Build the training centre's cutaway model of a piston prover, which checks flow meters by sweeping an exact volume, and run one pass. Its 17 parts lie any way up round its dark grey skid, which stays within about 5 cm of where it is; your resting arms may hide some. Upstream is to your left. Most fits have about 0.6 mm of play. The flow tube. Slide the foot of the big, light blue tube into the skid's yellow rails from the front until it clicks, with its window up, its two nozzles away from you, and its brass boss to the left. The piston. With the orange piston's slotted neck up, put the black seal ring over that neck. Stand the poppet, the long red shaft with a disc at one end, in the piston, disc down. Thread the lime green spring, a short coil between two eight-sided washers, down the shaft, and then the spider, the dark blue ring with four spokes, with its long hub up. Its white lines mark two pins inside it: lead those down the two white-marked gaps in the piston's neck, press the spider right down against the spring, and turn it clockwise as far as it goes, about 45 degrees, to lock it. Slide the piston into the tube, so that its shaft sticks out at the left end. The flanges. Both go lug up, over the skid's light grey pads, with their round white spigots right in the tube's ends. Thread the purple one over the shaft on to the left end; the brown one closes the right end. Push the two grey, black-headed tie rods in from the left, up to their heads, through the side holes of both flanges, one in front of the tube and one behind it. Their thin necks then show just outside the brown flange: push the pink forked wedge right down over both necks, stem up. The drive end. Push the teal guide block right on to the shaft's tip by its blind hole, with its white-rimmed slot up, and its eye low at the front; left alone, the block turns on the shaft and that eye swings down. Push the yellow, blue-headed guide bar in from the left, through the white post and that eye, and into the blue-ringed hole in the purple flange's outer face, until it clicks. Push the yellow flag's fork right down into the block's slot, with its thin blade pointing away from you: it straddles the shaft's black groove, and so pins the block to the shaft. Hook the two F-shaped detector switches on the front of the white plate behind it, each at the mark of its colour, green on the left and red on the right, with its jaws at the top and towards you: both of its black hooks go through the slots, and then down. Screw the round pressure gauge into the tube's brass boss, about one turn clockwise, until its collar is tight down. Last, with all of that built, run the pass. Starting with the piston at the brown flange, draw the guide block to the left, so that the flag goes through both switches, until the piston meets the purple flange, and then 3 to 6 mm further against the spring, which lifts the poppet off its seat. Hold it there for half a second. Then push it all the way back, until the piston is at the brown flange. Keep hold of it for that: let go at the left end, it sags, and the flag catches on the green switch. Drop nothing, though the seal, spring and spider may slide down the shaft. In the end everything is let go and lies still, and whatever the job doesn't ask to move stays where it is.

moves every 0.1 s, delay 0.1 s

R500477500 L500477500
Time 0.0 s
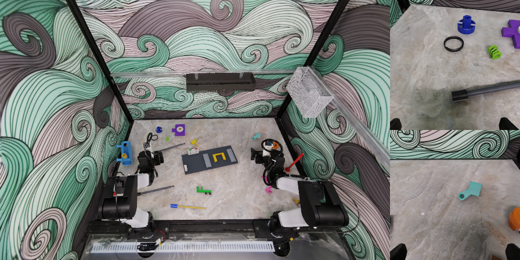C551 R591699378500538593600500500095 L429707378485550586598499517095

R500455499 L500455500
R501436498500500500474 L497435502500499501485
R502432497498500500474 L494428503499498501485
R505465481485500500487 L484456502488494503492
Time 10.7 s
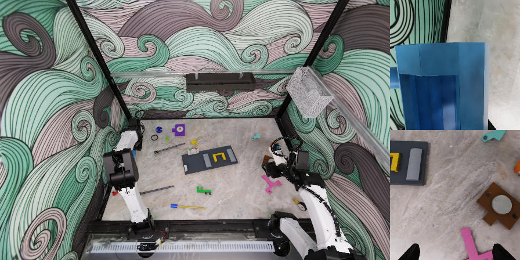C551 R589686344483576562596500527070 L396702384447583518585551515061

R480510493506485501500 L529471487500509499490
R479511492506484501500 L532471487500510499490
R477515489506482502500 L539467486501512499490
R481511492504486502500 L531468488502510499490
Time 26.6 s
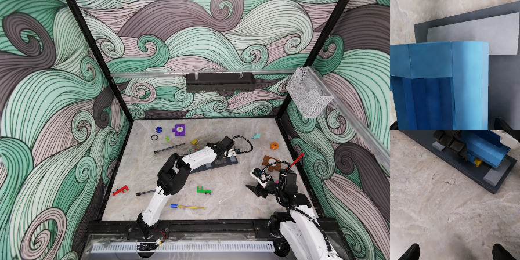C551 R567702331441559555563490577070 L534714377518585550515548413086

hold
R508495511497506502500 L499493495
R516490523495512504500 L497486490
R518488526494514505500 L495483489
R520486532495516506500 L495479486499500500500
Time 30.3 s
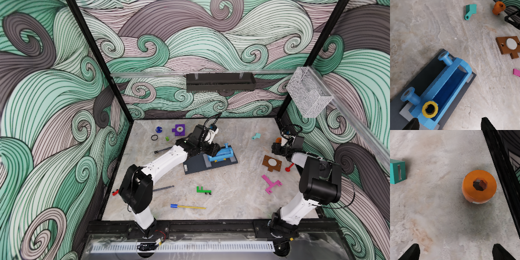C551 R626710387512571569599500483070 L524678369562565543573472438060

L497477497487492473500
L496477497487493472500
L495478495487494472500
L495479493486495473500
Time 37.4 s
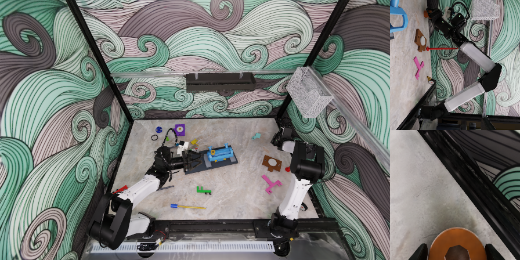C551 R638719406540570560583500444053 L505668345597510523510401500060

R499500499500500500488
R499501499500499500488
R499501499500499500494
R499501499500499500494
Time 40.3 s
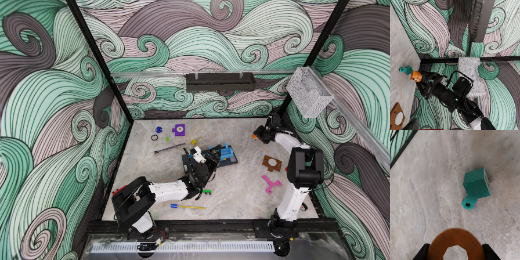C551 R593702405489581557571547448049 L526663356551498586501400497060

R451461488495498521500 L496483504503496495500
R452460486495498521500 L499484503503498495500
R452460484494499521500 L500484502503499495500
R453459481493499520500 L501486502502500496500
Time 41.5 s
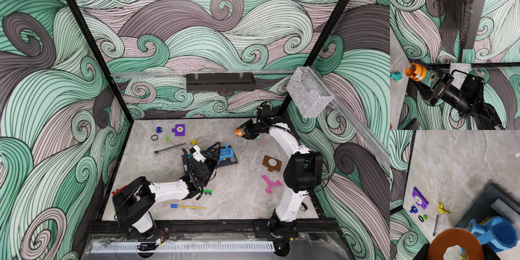C551 R559682395450577540545563437049 L525659357547492588495400494060

R467463472492498515500 L500502500
R464460468490498516500 L500502500
R468464472492497514500 L499502501
R469464469492497514500 L500502500
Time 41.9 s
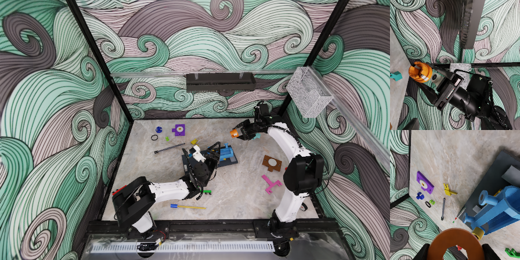C551 R551676389442574534539562431049 L525659357546492588495400494060

R469465466491497514500 L500502500
R467464462490497514500
R470467466491497512500 L500502500
R475471468492497511500
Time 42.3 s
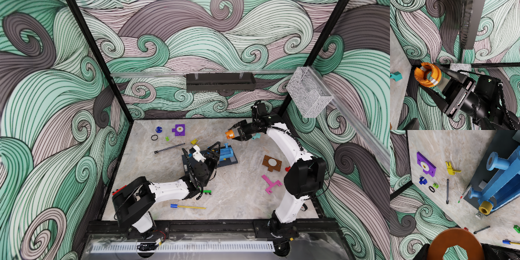C551 R543670382434570527533560427049 L525659357546492588495400494060

R480475472492498509500
R482476473493498509500 L500502500
R484478474494498508500
R486479476495497507500
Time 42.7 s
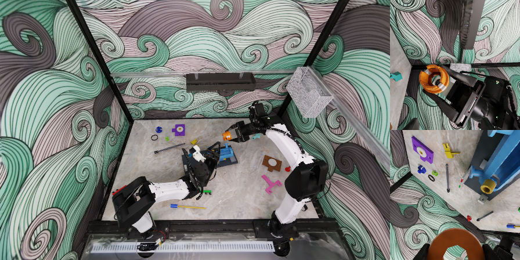C551 R538666377430567523530557423049 L525659357546492588495400494060

R488483478496497506500
R489486479495497505500
R489487479495497505500
R489487479495497505500
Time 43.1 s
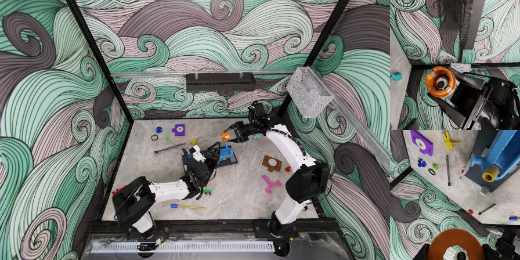C551 R536663374427566521528556422049 L525659357546492588495400494060

R490486479496497505500
R492487481497498505500
R494489483497498504500
R495490486498498504500
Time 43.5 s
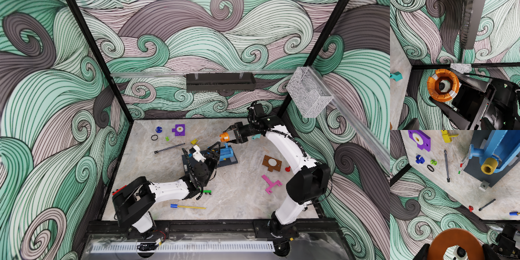C551 R534662372426565519527554421049 L525659357546493588495400494060

R494490488499497503500
R494490488499497503500
R495489488499497503500
R496490489499498503500
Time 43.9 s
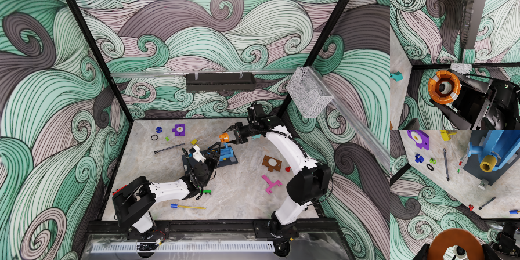C551 R534662371426564518527554420049 L525659357546493588496400494060

R497493492
R499496496
hold
R500503500
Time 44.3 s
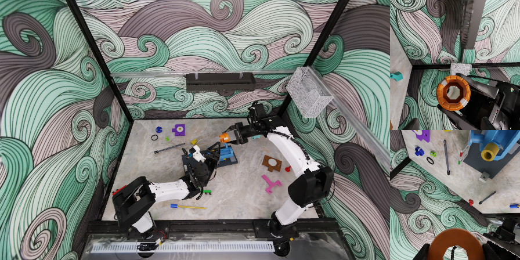C551 R533659369424562517527555421049 L525659357546493588496400494060

R500502501
R500502502
R500502502
R500502502
R500502502
R500502502
R500502501
R500502501
R500502501
R500502501
R500502501
R500502501
R500502501
R500502501
R500502501 L503499509499499500500
R500502501 L506499517
R500502501 L508497521499499501500
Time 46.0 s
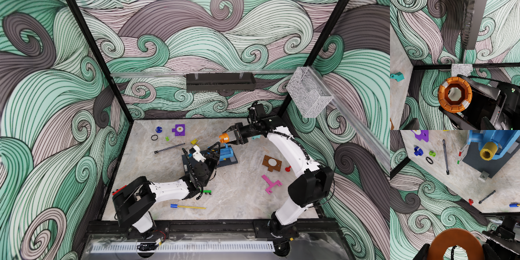C551 R533659369424562517527554420049 L525660359546494589497400495060

L510491519
L511488513
L511488510501502497500
L510490507501502498500
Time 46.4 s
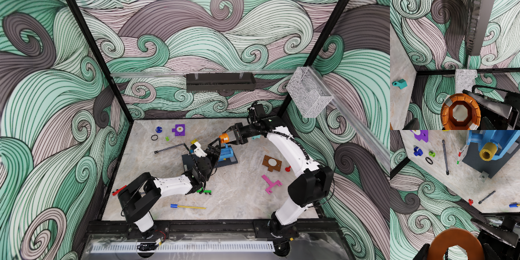C551 R533659369424562517527554420049 L526661365543496590499400496060

L509490506501502498500
L509489507501503497500
L510489508501503497500
L510490509501503497500
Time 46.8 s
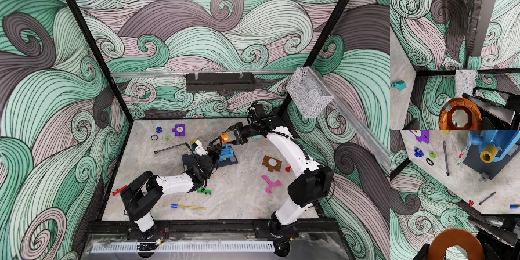C551 R533660369424563517527554420049 L527661367543496590499400496060

L509490506501502497500
L508490503501502497500
L507490501501502497500
L506490501501502497500
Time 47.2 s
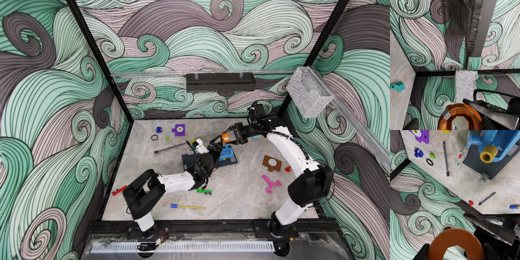C551 R533660369424563517527554420049 L528661369543496590499400496060

L506490501501502497500
L505491500500502498500
L503495500
L501498500
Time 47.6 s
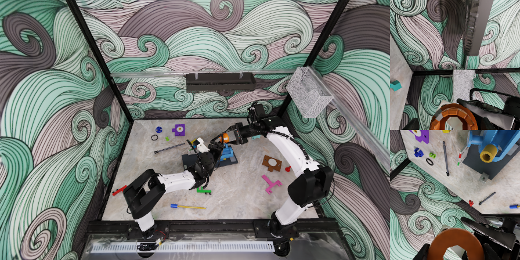C551 R533660369424563517527554420049 L530659369545495589498400496060

hold
L499498500
L499497500
L499497500
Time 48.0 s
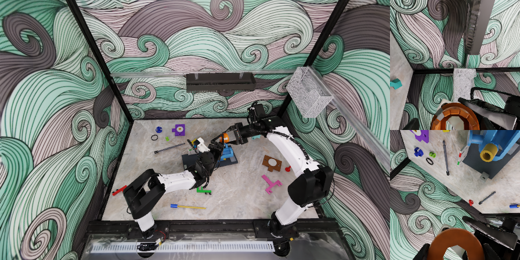C551 R533660369424563517527554420049 L530659369545496589498400496060

L499497500
L499497500
L499497500
L499497500
L499497500
L499497500
L499497500
L499497499
L499497499
L499497499
L499498499
L499498499
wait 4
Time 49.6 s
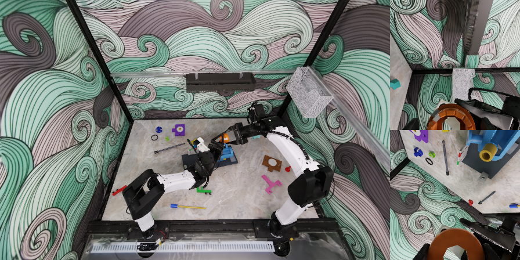C551 R533660369424563517527554420049 L530658369545495589497400496060

hold
L500501500500500500494
L500501500500500500494
L500501500500500500488
L500501500500500500488
L500501500500500500488
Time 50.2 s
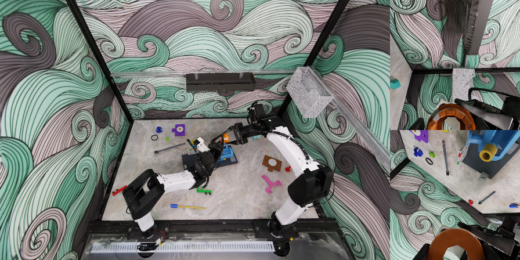C551 R533660369424563517527554420049 L530658369545495589497400496048

L500501500500500500488
L500501500500500500488
L500501500500500500494
L500501500500500500494
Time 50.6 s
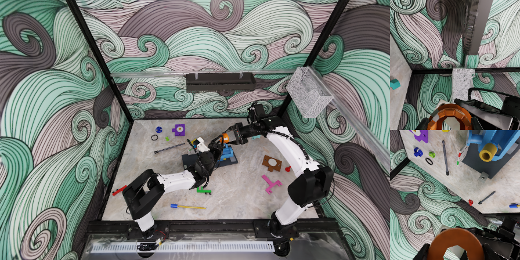C551 R533660369424563517527554420049 L530658369545495589497400496041

L500501500500500500494
L500501500500500500504
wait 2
R500499501500500500514
R500499501500500500514
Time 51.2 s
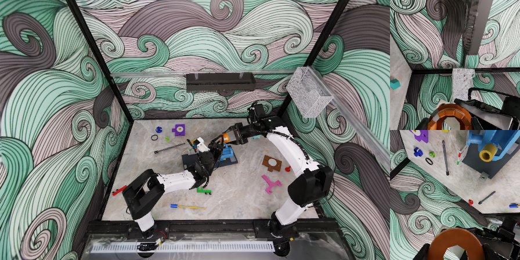C551 R533660369424563517527554420051 L530658369545495589497400496041

R500499501500500500510
hold
hold
hold
R512491499
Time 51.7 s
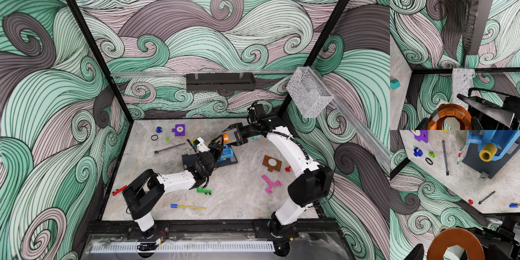C551 R533660369424563517527554420062 L530658369545495589497400496041

R523484497
R533480493501500498494
R539482491500500496494
R540497486500499490488 L502505495499501506500
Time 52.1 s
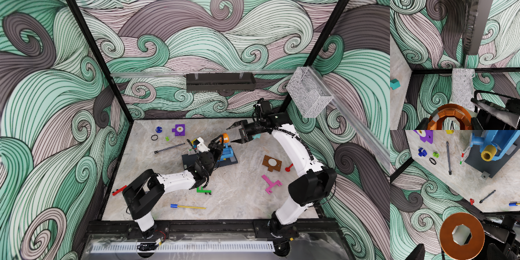C551 R539654369424562519526556421058 L530658369545495589497400496041

R541510484499498486488 L504509490498502511500
R540520484499499483488 L505512487497502515500
R544522486501499480488 L503513485497502518500
R546521486502499478488 L503514483497502520500
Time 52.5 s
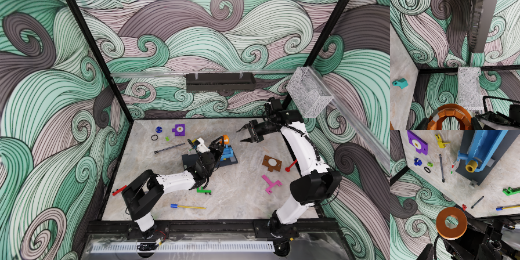C551 R551655367431570519532553421041 L530661367546500589504400497041

R546519486503499478491 L501515485497501520500
R547519484503500478495 L501518486496501521500
R549519483503500477500 L500520486496501522500
R547518484503500478500 L500518487496501521500
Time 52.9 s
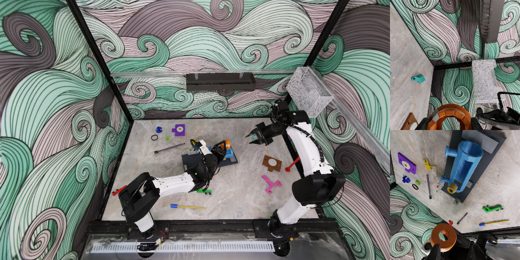C551 R565661364446582521542548423030 L532666363547512587523403501041

R549519485503500477500 L500515486497501521500
R550520486502499477500 L500513487497501521500
R548518486502499477500 L501510487497501519500
R549517487503499477500 L501509488498500519500
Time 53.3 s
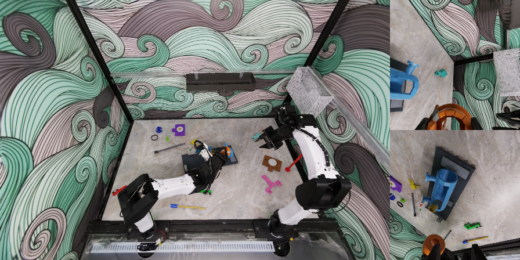C551 R576665362460589523550542424030 L532672359546524585539408504041

R550517487503499476500 L500510487498500520500
R548515489504500477500 L499510488498500519500
R550515491505500477500 L498514488498500520500
R551515491505500476500 L498517488497500521500
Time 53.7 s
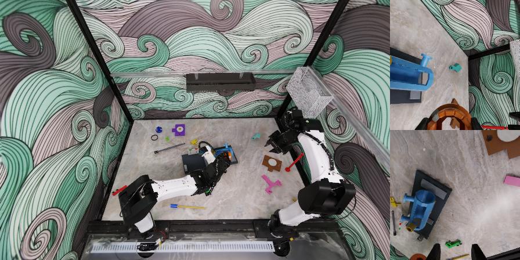C551 R589670359476594524557534425030 L533676355543533584554416506041

R550514492505500477500 L498518488497500521500
R551513493505500476500 L499521488497500522500
R552512493505500476500 L498527488497500524500
R550511493505500476500 L497529489497500524500
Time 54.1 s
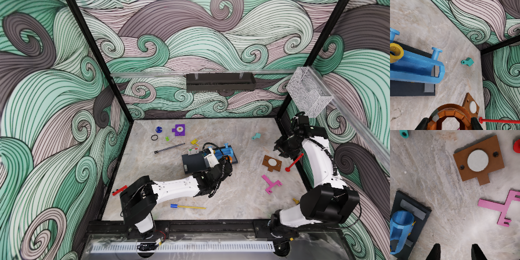C551 R601676356493596527563525426030 L534680351539541582566425507041

R551511493505500476500 L496530488497500524500
R552510494505500475500 L496528488497500524500
R551509495505500476500 L496526489497500523500
R552508495505500475500 L496527488497500523500
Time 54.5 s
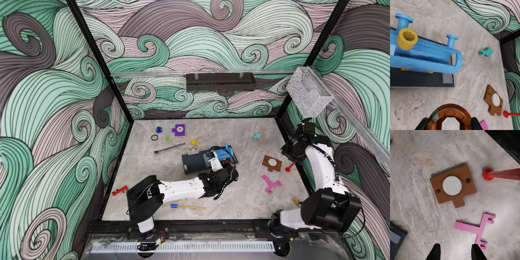C551 R614681353511595530567515428030 L535688347532551580578438508041

R553508495506500475500 L494528488497500524500
R551507495506500475500 L493528488498500524500
R538501498505501481500 L493531486497500526500
R525494502504501486500 L492535485497500529500
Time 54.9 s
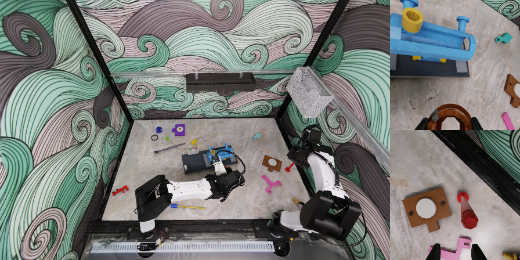C551 R628687351528590533570504429030 L536696342523560577589455508041

R515491503504501490500 L492536484497500530500
R511494500503502492500 L489535485498500528500
R510495498502502494500 L486530487498499525500
R508496496501502495500 L485518493500498519500
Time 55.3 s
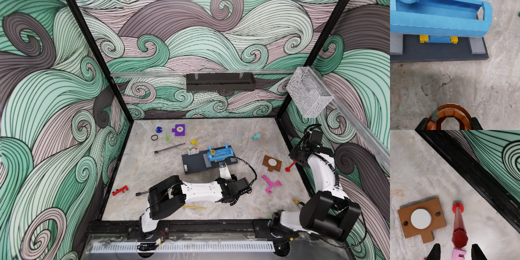C551 R630686352532588535571503430030 L538706338513567573596474507041

R506497496501502496500 L487513495500498516500
R505499497501502497500 L488511496501499515500
R503500498 L490512495501499515500
L490513495501499514500
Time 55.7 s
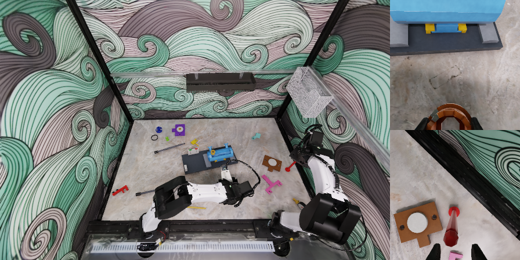C551 R632685351536586536570501429030 L537710336506569572598484507041

L490511495501499514500
L489510496501499513500
L490509496502499513500
L490509497502499513500
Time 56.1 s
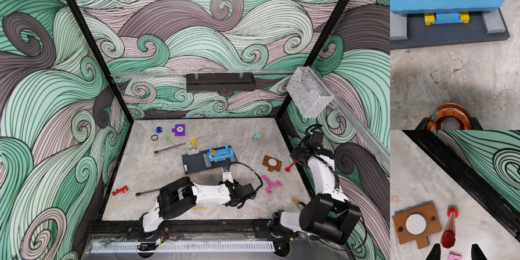C551 R632685351537586536570500428030 L538713335503571571599490506041

L490506498502499511500
L489503499502499510500
L489501500503499509500
L489500500503499508500
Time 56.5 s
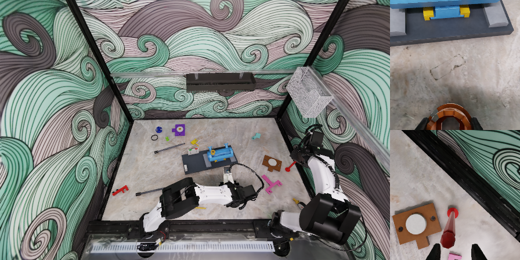C551 R632685351537586536570500428030 L538715334501571570600493506041

L490500500503499508500
L491501500502499507500
L492502500501499506500
L494502500500500504500
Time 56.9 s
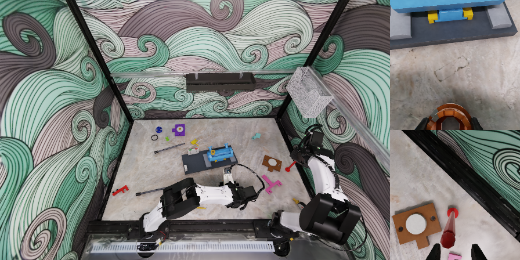C551 R632685351537586536570500428030 L537715334497569572600497507041

L496501500
hold
hold
hold
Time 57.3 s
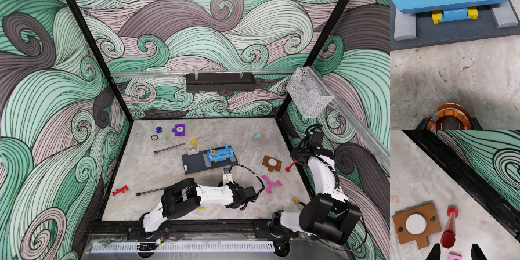C551 R632685351537586536570500428030 L535715334495569572600500507041

L499504501
L499507503500499500500
L499507502
L500510501
L501511500
L501511500
L501511500
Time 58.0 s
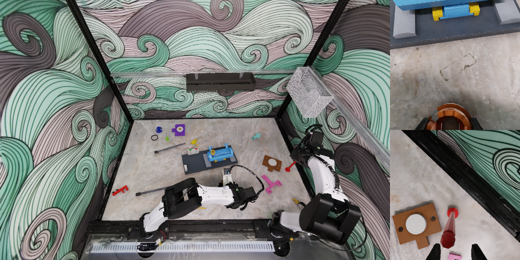C551 R632685351537586536570500428030 L535717334494569572600501507041

L500512500
L500512500500500498500
L499510500
L499509500
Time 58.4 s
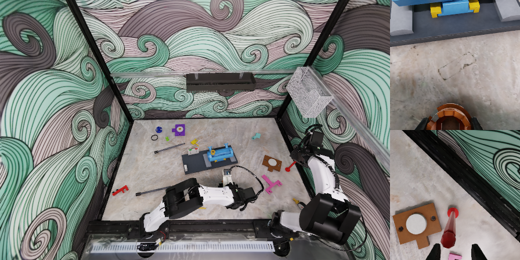C551 R632685351536586536570500428030 L536718334495568573600500507041

L499509499
L499509498
L499509498
L499509498
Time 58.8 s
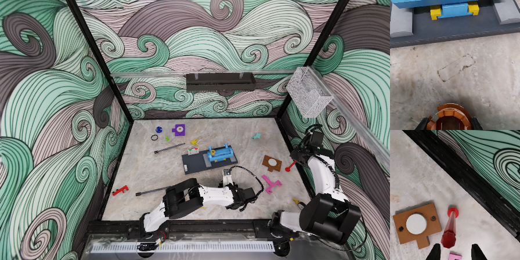C551 R632685351536586536570500428030 L536718335495568573600500507041

L498509498497500500500
L498509497496500500500
L498509497496500500500
L498507497496500500500
L498505497496500501500
L498505497496500501526
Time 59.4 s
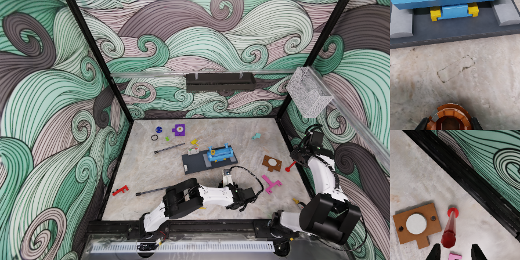C551 R632685351536586536570500428030 L536718335495567574600499507041

L499505497496500500526
L500504498497500500516
L499504498
L499503499
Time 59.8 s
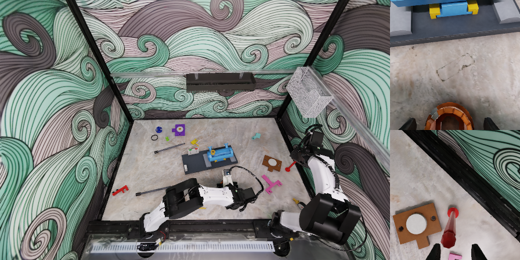C551 R632685351536586536570500428030 L536719334495568573600499507066

L499503498
L499503499
L499502499
L498502500
hold
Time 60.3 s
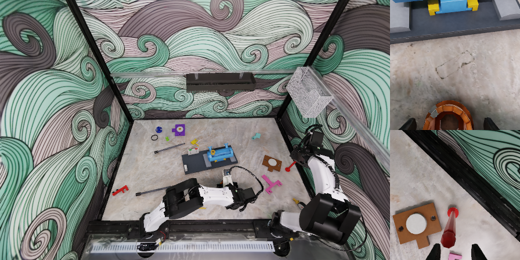C551 R632685351536586536570500428030 L536719334496569572600499507066

hold
hold
L500492491
L501484481500501500500
L503476474
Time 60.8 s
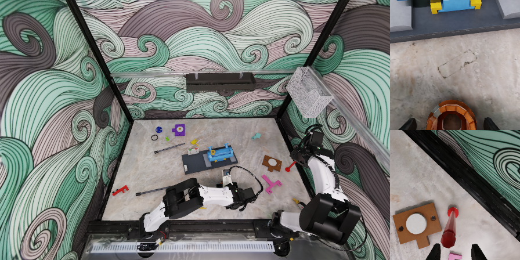C551 R632685351536586536570500428030 L535720333494570571600500508066

L507467470
L495456490500499496500
L479448511500495495500
L468449526499494494500
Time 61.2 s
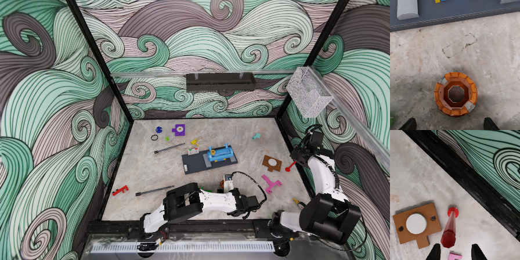C551 R632685351536586536570500428030 L534716326493571570600503507066

L464456531499494495500
L466466527498496497500
L480478515
L481479514499501499500
